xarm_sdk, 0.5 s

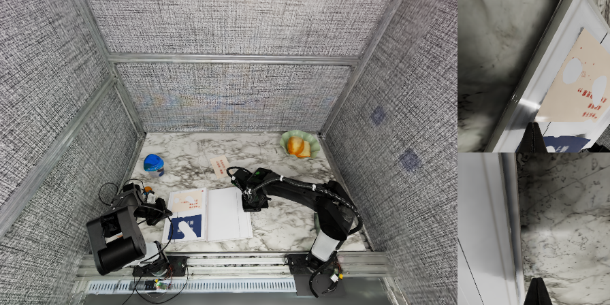R 201 -73 69, 0 -4 -100, 3 -100 4, 0. L 201 299 34, 22 -53 -82, 48 -67 56, 0. Camera -141 52 868, 64 -2 -77, -2 -100 2
right.set_servo_cartesian([201.1, -73.4, 68.9, 177.7, 0.0, 2.0])
right.set_gripper_position(0)
left.set_servo_cartesian([200.9, 299.4, 34.2, 145.4, 6.1, 31.4])
left.set_gripper_position(0)

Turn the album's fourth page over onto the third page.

right.set_servo_cartesian([198.9, -69.6, 58.7, 178.1, 0.0, 2.0])
left.set_servo_cartesian([199.1, 303.2, 29.3, 147.2, 6.2, 31.6])
